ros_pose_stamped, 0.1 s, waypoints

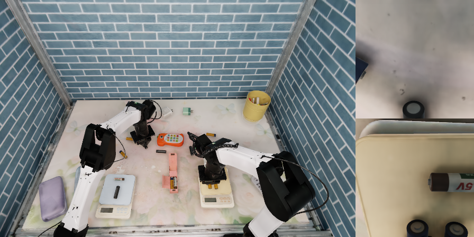R 224 -178 48, -1 0 -100, 4 -100 0, 13. L 444 110 13, -1 0 -100, 45 -90 0, 13. Camera -143 -31 866, 66 -2 -75, -3 -100 1
right_pose: {position: {x: 0.2241, y: -0.1779, z: 0.0480}, orientation: {x: 1.000, y: 0.020, z: -0.003, w: 0.001}}
right_gripper: {position: 0.0133}
left_pose: {position: {x: 0.4437, y: 0.1098, z: 0.0132}, orientation: {x: 0.973, y: 0.229, z: -0.003, w: 0.001}}
left_gripper: {position: 0.0129}

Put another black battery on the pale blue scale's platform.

right_pose: {position: {x: 0.2232, y: -0.1785, z: 0.0468}, orientation: {x: 1.000, y: 0.016, z: -0.005, w: 0.001}}
right_gripper: {position: 0.0183}
left_pose: {position: {x: 0.4408, y: 0.1118, z: 0.0131}, orientation: {x: 0.973, y: 0.233, z: -0.008, w: -0.003}}
left_gripper: {position: 0.0000}
